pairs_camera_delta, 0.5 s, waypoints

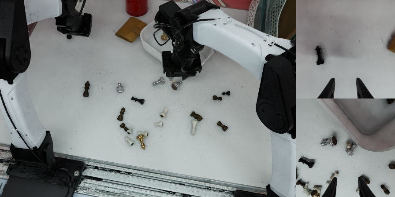R 86 -63 750, -4 43 90, 100 -4 6, 34. L -227 -233 867, 0 3 100, 99 11 -1, 36. Camera 717, 1 -49 -87

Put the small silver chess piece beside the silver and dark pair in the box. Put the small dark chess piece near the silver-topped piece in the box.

R: position x=-40 y=+89 z=-6 rotation rx=-4.5 ry=+18.0 rz=+28.9 grip=+1 | L: position x=-56 y=+6 z=+14 rotation rx=+1.5 ry=-3.8 rz=-12.2 grip=+1
